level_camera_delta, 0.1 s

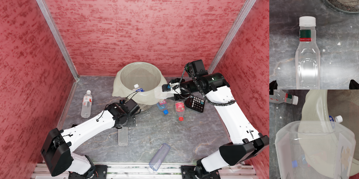R 177 558 433, -56 75 34, -8 -46 88, 54. L -60 737 350, 0 94 34, 100 -2 5, 89. Camera 880, 0 78 63, 100 0 0

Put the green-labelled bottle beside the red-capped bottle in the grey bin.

R477470519505503512459 L492511494497500500501
